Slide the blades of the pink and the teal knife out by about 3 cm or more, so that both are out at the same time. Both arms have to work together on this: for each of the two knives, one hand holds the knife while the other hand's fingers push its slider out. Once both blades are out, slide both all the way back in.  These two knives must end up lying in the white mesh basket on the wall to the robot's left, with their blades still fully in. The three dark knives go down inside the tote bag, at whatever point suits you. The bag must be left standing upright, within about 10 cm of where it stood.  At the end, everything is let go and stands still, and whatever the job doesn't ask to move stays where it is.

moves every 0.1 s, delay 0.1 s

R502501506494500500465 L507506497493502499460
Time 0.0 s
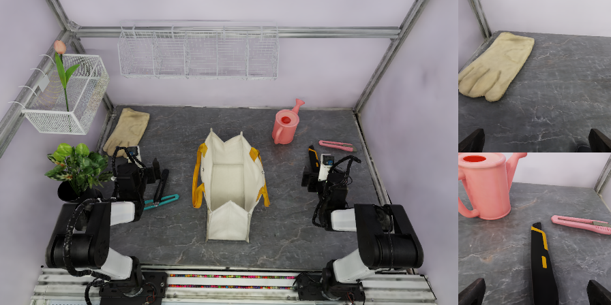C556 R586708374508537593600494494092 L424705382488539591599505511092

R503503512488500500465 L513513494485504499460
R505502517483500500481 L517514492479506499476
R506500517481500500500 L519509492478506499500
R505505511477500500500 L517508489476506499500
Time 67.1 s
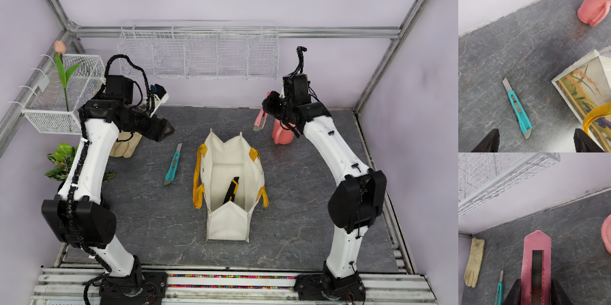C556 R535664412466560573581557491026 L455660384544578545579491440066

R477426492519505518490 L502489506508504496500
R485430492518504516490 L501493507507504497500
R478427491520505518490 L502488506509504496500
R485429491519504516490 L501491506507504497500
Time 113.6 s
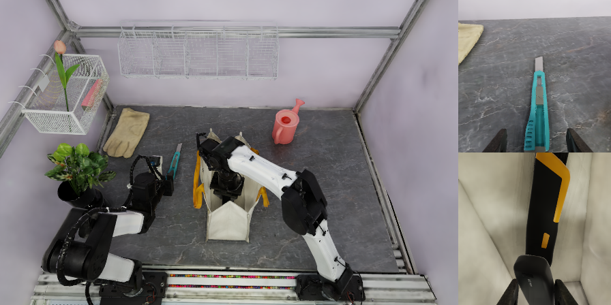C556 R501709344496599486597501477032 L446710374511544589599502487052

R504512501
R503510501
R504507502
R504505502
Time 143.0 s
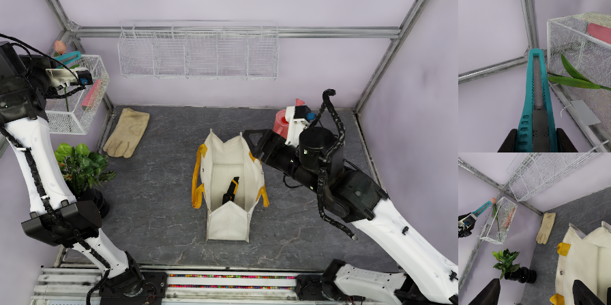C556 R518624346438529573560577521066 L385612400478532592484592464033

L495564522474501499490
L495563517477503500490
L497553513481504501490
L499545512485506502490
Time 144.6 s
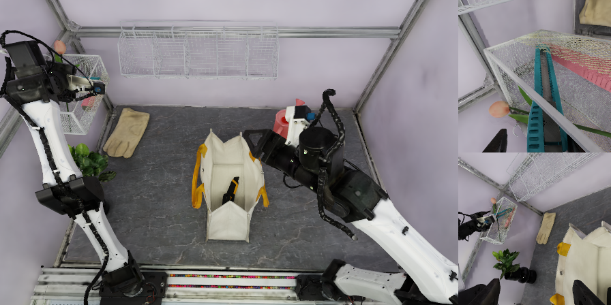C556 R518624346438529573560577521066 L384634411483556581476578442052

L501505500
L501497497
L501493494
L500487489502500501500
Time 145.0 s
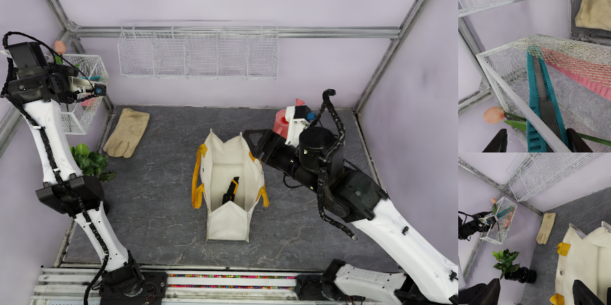C556 R518624346438529573560577521066 L384635411484557580476577441052

L500485485
L500481481503500500500
L500468476507499501500
L499460473511497501500
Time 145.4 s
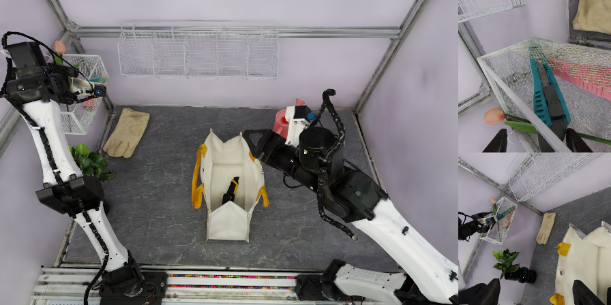C556 R518624346438529573560577521066 L385636409486558580476576440052

L499454473515495500500
L499449476521493499500
L498448479525491497500
L500451479525491497500
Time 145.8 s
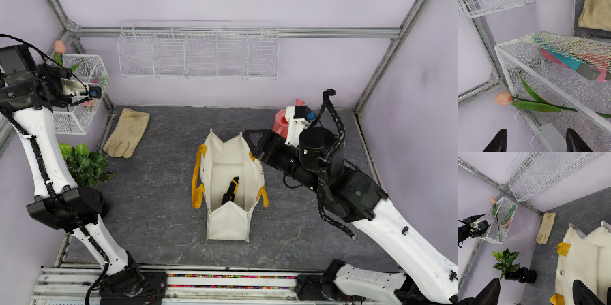C556 R518624346438529573560577521066 L386629401484552584479581445052

L503451478524492497500
L510455475519494498500
L513462473514495499500
L511470477510496499500
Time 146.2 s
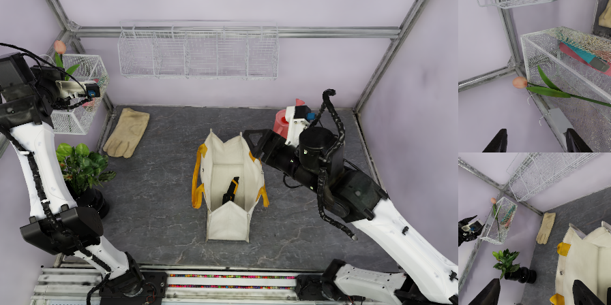C556 R518624346438529573560577521066 L388620395481539590484589458052

L510478479507496499500
L509484482505496499500
L508488482504496499500
L507487482504496500500
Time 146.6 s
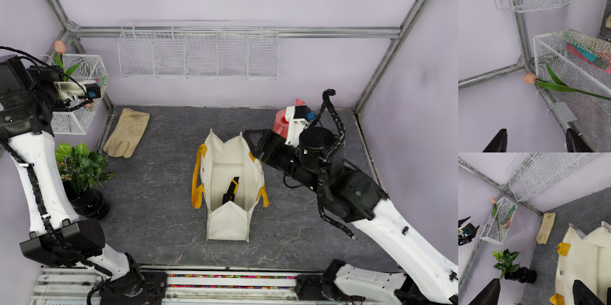C556 R518624346438529573560577521066 L392616390481535592485591462052

L505487483504496500500
L503488486504496500500
L502490487503496499500
L503491488503496499500
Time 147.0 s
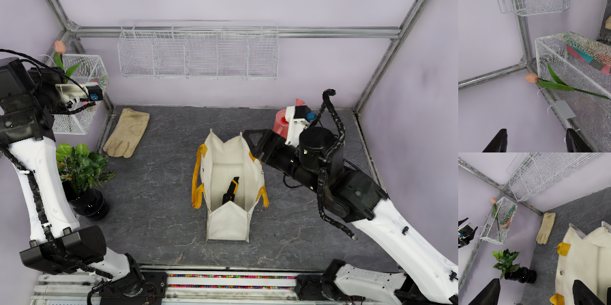C556 R518624346438529573560577521066 L394614387481534592484591463052

L504491487503496499500
L505491485503496499500
L502490486503496499500
L500491488502496499500
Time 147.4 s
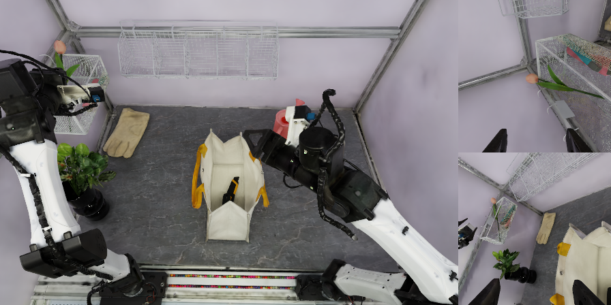C556 R518624346438529573560577521066 L396613386481534592484592463052

L499493490502496499500
L498494491502496499500
L498493492502496499500
L498493492502496499500
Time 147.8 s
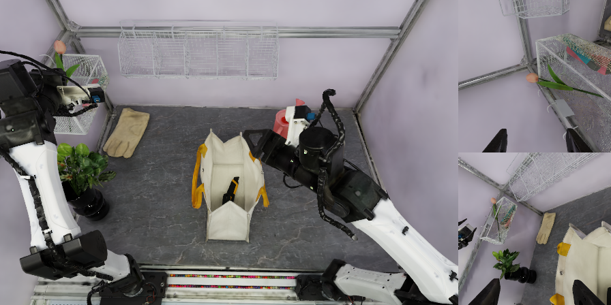C556 R518624346438529573560577521066 L396613385480534592484592463052

L499494493502497499500
L499495494
L500497497
hold
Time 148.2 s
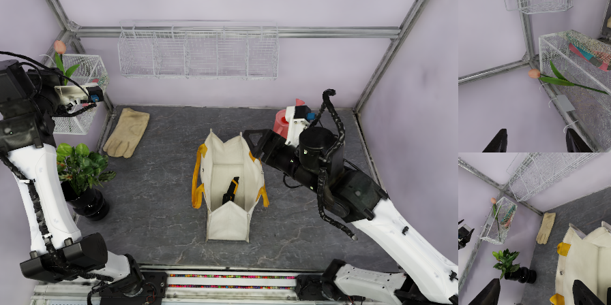C556 R518624346438529573560577521066 L396611383478532592486592465052

L499503502
L499503502
L499503502
L499502502
L499502502
L500502502
L500502502
L500502502
L499502502
L500502502
L500502502
L500502502
hold
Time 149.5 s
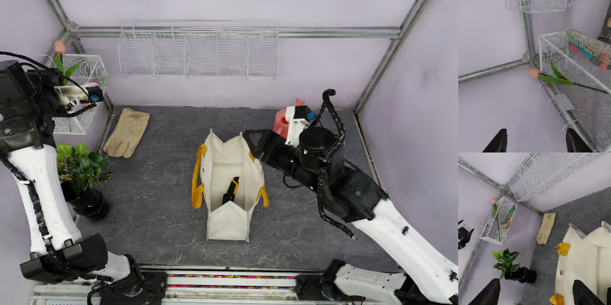C556 R518624346438529573560577521066 L396611383478532592486592464052

hold
hold
hold
hold
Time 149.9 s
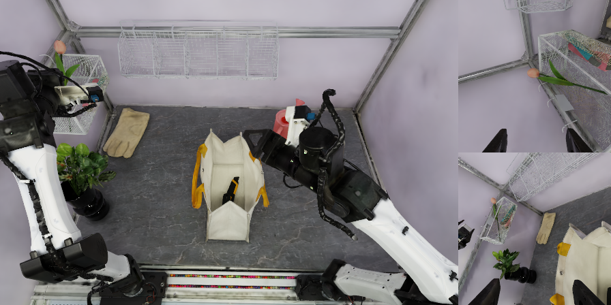C556 R518624346438529573560577521066 L396612383478533592486592464052

hold
hold
hold
hold
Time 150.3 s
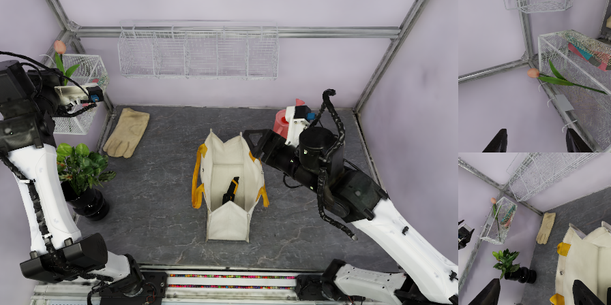C556 R518624346438529573560577521066 L396612383478533592486592464052

done
